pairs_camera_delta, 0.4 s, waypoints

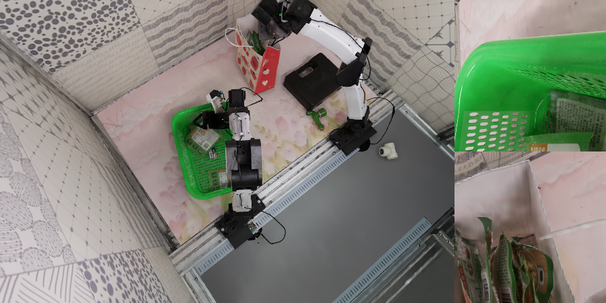R 152 -456 942, -9 -39 92, 99 -10 6, 9. L -100 -119 1015, -81 2 59, 59 -8 81, 74. Camera 1033, 1 -30 -95

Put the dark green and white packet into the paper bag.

R: position x=+0 y=+0 z=+0 rotation rx=-0.1 ry=+0.1 rz=+0.1 grip=+15 | L: position x=+5 y=-1 z=+5 grip=-40
